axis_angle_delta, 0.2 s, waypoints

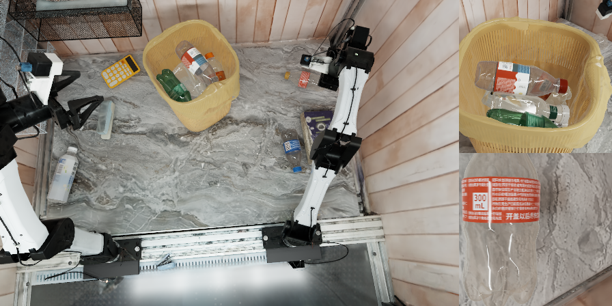R 532 -468 152, 42 4 -91, 87 -32 39, 81. L 350 187 488, 56 -73 -39, -78 -62 6, 80. Camera 21 -95 1075, 26 -2 -97, -8 -100 0

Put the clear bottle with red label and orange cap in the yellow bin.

right position: -0.7 0.2 -1.6; rotation: 0.49 0.87 -0.04 3.1; gripper: 8.2
left position: 0.0 0.0 0.0; rotation: 0.24 -0.95 -0.21 0.2; gripper: 8.0
